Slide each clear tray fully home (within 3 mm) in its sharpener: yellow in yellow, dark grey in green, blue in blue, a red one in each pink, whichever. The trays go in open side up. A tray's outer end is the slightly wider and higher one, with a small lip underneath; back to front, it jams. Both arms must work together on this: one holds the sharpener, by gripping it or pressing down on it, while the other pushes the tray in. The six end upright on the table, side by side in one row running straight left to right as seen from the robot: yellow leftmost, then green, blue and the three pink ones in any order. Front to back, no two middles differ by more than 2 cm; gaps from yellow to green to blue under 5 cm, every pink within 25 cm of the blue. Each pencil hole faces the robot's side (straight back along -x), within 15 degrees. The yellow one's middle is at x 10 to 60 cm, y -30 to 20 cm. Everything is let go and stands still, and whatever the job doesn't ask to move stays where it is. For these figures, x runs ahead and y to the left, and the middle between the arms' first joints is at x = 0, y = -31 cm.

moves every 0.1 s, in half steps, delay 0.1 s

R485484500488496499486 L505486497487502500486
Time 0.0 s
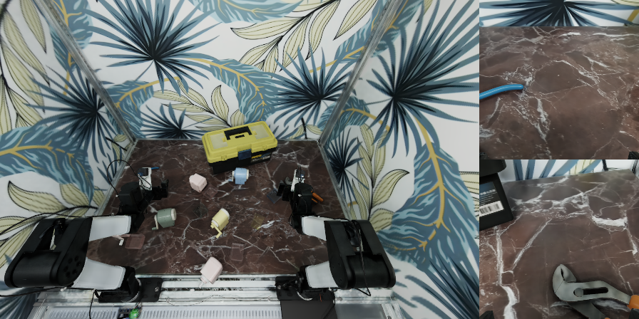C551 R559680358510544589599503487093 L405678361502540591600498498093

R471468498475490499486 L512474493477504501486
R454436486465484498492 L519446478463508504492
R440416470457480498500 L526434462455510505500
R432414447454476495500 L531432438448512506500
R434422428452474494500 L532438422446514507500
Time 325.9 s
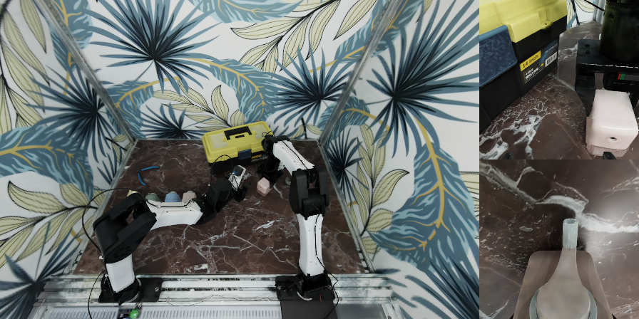C551 R530687361492599487571496429053 L503667356556533576581498441059

R439430482505468504490 L404496522493478508500
R437436475503466503490 L403500525494476507500
R440440472502464501490 L405504526494476505500
R437446473504464501490 L404516528494476507510
R437452475504464501490 L402522529494476507510
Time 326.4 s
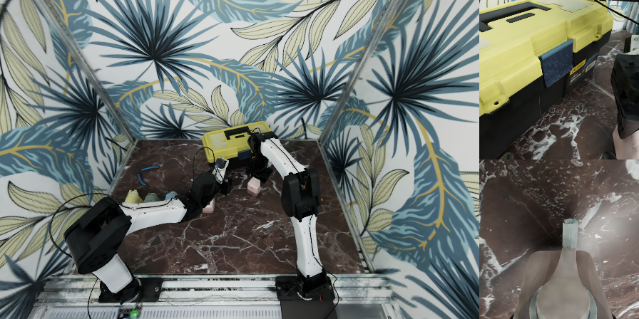C551 R517680357494599486583497445053 L486661361546532583588498452061

R438458475506466502490 L403524532494476505506
R442462477506466502490 L405526532494474505500
R446464478506468502490 L408524535497474503500
R448464478508470502490 L410520536497476503500
R452466479508472502490 L410518538499476502500
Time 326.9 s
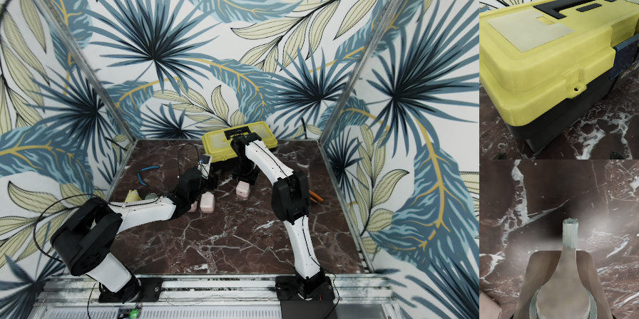C551 R504678351496599485593498464053 L469664368533534588594499465069

R454470478508472502490 L409516540499476502500
R458470481508474502490 L413516539499476502500
R459474484510476503490 L416520544499478502500
R461476484510476503490 L417526546498478501500
R464478487510478503490 L423534548497480503500
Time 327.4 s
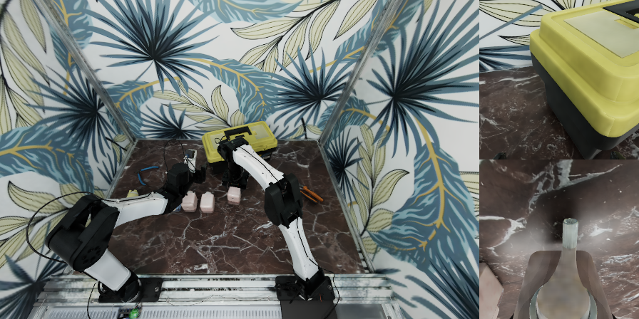C551 R494678345498599484598499480053 L451664376519533592598499480069

R462486487510476503490 L432542553494482505500
R461492484512476503490 L440542555495484503500
R471490491510482503490 L462528545498490501500
R477494487508484502490 L481518528
R479494487508486502490 L495514515
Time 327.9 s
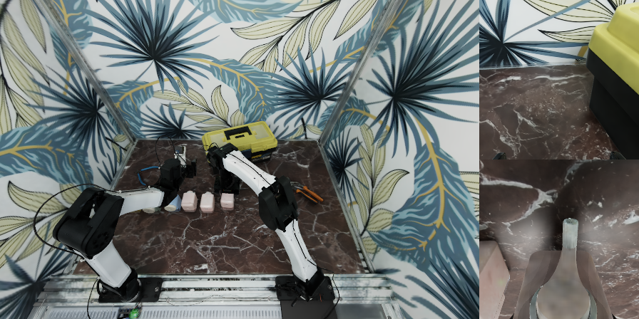C551 R486681340500599484600499494053 L438668384508535593600500492069

R488492492506490502490 L500514513
R489492501508492502490 L501514511
R492492512511496505490 L503516511
R496498513509498505490 L502516507
R499498512509498505490 L501512504
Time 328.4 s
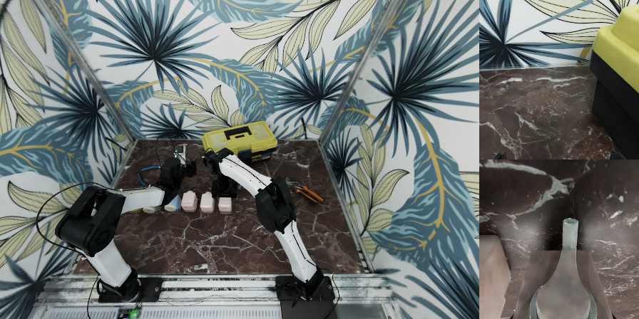C551 R484685337501599484600498498053 L438669385507535594600500492069

R495490515511498505490 L499506502
R495490515511498505490
R495484515511498505490
R495484515509498505490
R495486515509498505490
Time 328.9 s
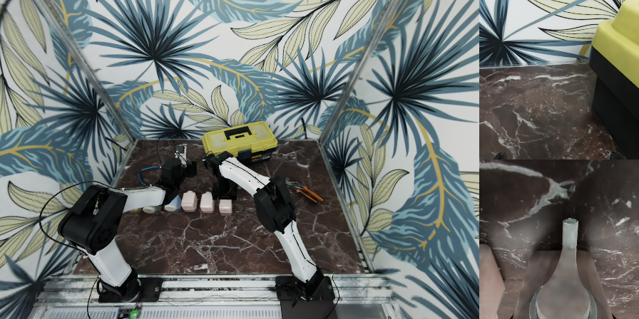C551 R484688337501599484600498498053 L438670385508535593600500492069

R495490515509498505490
R495492515509498505490
R498494514509498505490
R498496514509498505490
R498498514509498505490
R496498513508498502490
R498498514508498502490
R498498514508498502490
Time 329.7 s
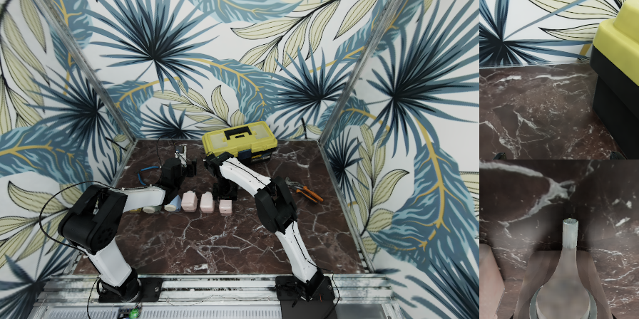C551 R485688337501599484600499498053 L438670385508535593600500492069

R498498514508498502490
R498498514508498502490
R498498514508498502490
R496498513508498502490
R496498513508498502490
R496496513508498502523
R496496513508498502523
R498496514508498502520
R498488514506498502500
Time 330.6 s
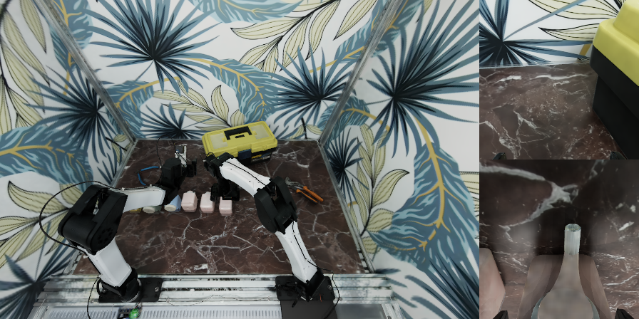C551 R484689337500599485600500498074 L438670385508535593600500492069

R502478507
R506470502501498498500
R507456498
R509444498
R510438495499500498500
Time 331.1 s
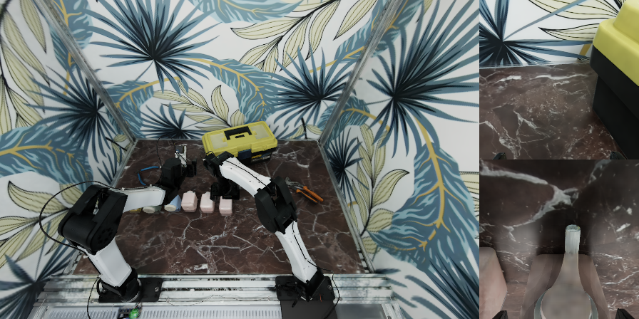C551 R484687338500599486600500499075 L438670385508535593600500492069

R511430493
R505424497
R502426501502500501500
R503442503503500503500
R506462502505500504500
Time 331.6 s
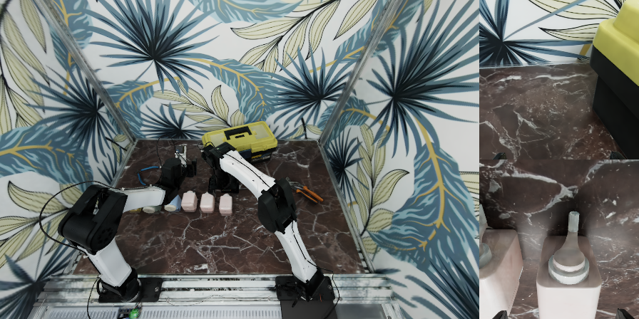C551 R483676339498599489600502499075 L438670385508535593600500492069

R508476500
R506478500
R506478502
R506478502
R506478502
R506478500
R506478502
R506478500
R506480500
R504486499
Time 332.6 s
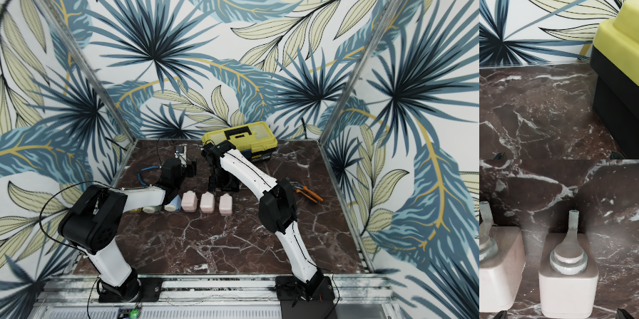C551 R483673339497599490600503500075 L438670385508535593600500492069

R502494499
hold
R500504500
R500504500
R499504502
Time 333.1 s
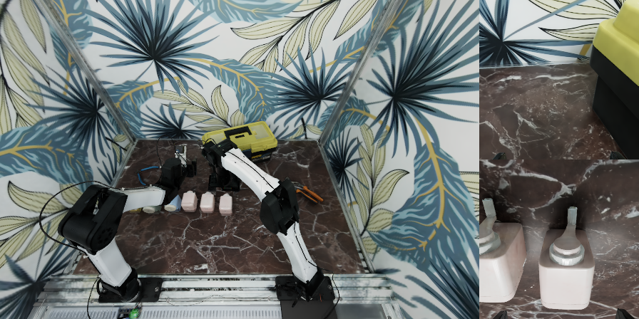C551 R484671339497600491600503500075 L438670385508535593600500492069

R498504501
R498504501
R498504501
R499504502
R499504502
R498504501
R498504501
R499504502
R499504502
R498504501
R498504499
R498504499
R499504502
R499504502
R500504500
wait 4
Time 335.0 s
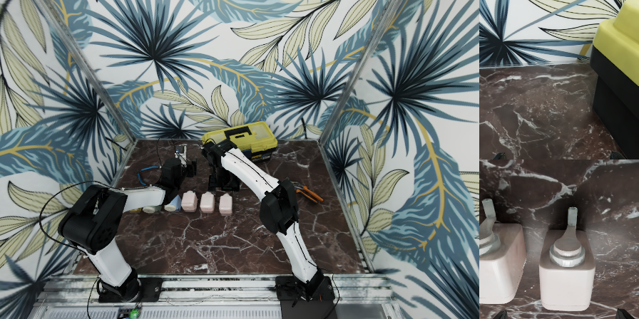C551 R483672339497600491600503500075 L438670385508535593600500492069

hold
